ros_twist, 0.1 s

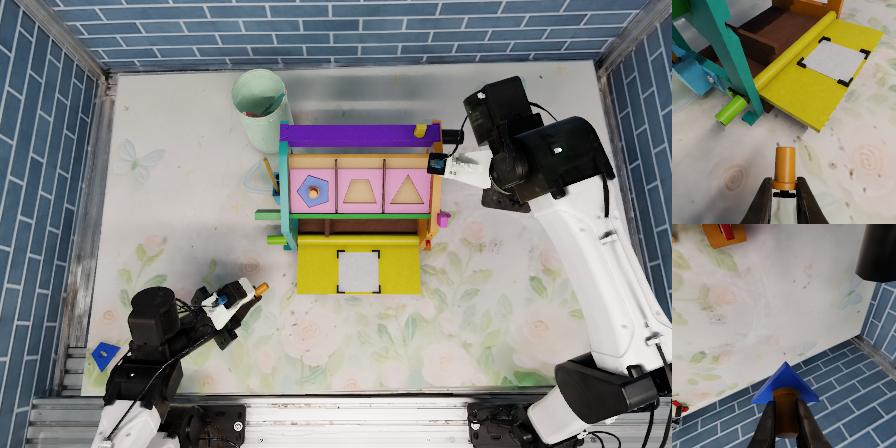R 396 -241 243, 30 -33 -90, 92 -15 36, 13. L 229 187 91, 51 -66 -55, -81 -58 -5, 18. Camera 154 18 868, 26 2 -97, -1 -100 -2

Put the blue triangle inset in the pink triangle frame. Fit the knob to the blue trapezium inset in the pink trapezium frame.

right_twist: {linear: {x: -0.010, y: 0.230, z: 0.050}, angular: {x: -0.25, y: -0.29, z: 0.85}}
right_gripper: {position: 0.000}
left_twist: {linear: {x: -0.035, y: -0.189, z: 0.008}, angular: {x: -0.16, y: -0.34, z: -0.99}}
left_gripper: {position: 0.000}
